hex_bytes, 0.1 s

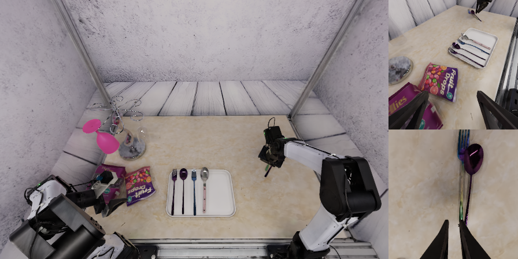R 364 741 446, 17 93 31, 82 4 -56, 19. L -293 649 257, 67 57 47, 57 0 -82, 83. Camera 800, 0 75 66, 100 1 0

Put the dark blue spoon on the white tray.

87C84283F7D67E7831CEA8008008008008008001A7
